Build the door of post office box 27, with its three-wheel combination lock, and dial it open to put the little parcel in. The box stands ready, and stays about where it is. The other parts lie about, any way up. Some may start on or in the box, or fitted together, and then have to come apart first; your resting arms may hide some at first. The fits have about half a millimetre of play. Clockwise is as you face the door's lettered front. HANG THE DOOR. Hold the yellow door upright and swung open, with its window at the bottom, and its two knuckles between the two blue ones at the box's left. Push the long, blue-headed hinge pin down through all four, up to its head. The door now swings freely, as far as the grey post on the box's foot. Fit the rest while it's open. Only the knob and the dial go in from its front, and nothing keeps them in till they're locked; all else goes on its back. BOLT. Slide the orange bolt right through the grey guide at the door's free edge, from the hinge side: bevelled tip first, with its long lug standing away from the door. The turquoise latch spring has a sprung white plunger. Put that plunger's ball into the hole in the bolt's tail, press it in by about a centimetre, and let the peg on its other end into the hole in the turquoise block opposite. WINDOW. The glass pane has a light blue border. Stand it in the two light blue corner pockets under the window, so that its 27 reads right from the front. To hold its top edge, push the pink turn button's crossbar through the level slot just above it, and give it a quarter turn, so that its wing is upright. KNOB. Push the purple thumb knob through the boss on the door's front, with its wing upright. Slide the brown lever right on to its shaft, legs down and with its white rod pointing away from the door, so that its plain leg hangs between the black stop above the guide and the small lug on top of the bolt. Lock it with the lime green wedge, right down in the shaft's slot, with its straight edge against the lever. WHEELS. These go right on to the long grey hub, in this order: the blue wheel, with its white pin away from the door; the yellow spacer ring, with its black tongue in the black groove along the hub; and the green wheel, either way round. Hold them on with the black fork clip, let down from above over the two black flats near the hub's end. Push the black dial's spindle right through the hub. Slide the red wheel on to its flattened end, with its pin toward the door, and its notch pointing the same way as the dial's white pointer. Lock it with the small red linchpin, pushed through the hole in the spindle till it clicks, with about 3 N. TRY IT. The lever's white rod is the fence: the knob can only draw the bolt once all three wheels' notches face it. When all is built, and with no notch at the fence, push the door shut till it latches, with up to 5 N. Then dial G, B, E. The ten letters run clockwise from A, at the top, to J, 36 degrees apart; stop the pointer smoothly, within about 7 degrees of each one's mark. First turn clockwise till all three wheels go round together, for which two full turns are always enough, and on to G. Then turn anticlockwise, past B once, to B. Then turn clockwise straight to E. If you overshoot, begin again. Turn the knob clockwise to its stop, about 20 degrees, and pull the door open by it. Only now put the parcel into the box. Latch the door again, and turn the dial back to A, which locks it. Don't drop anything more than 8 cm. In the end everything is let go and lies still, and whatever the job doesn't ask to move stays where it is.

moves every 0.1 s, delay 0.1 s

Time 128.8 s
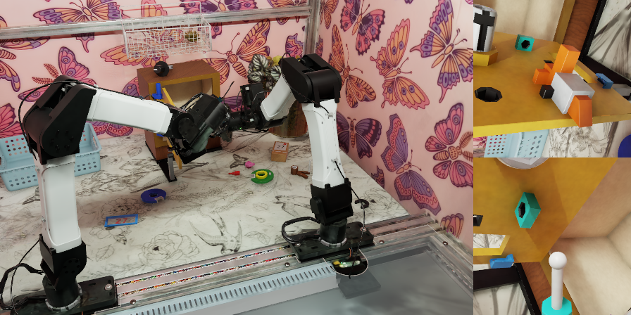C531 R471642537405524519504449586012 L462631494471546584544584469003

R491493496527488503490
R491494495527489503490
R491495495527489503490
R492495494527490503490
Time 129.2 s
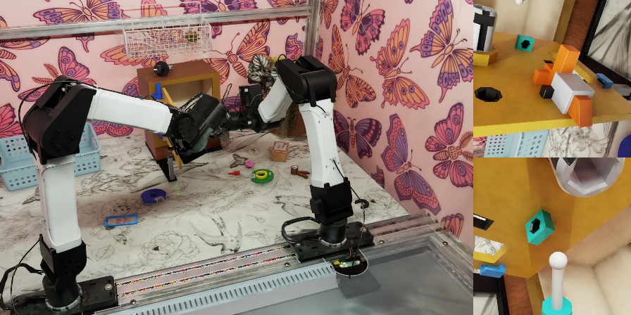C531 R469641537403518514498431572012 L462631494471546584544584469003

R492496495527490503490
R493496494527490504490
R494498494527490504490
R494499493526491504490
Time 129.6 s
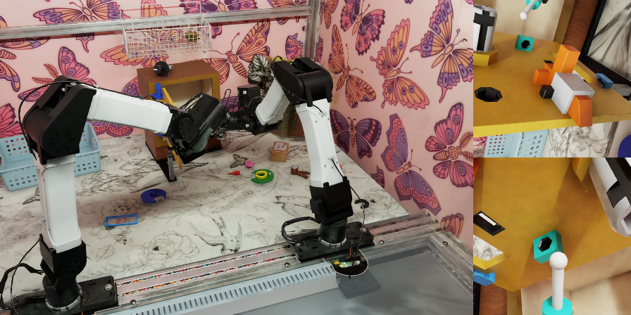C531 R466640536401512508494414551012 L462631494471546584544584469003

R494499493526491504490
R494498493527491504490
R495499493527492505490
R496500493524493504490
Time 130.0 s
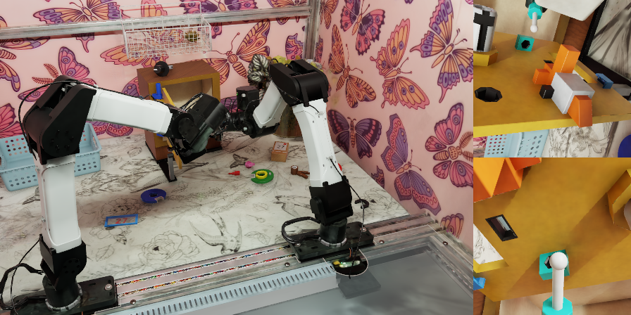C531 R464639534400507501494404526012 L462631494471546584544584469003

R497502493522494504490
R498502494517495503490
R499502496513496502490
R499502498507498501490
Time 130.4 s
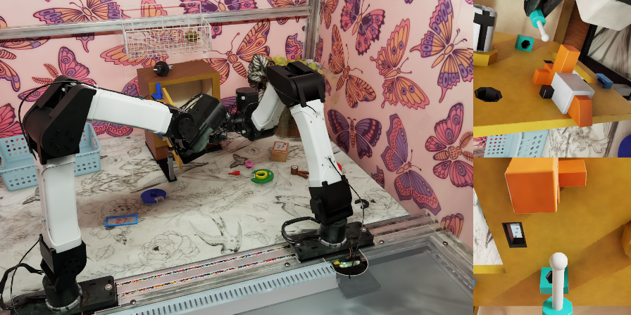C531 R463639533400503496497400504012 L462631494471546584544584469003

R500502499503499500490
R497503499
R494505498
R490505497
